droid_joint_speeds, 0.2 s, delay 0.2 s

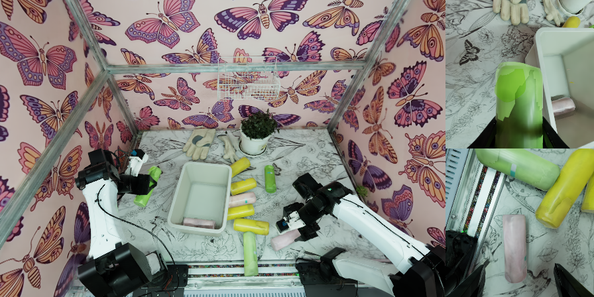R joints 27 65 49 -71 -20 -84, 126 -177 117, -12 33 -94, 93 37 1, 73. L joints 27 73 74 -74 31 35, 263 341 221, 45 -36 -81, -29 -92 25, 42. Camera -118 72 883, 63 0 -77, -1 -100 -1

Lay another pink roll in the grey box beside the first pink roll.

[0.00, -0.01, -0.01, 0.00, 0.00, 0.00, 0.20, 0.00, 0.00, 0.00, 0.00, 0.00, 0.00, 0.78]
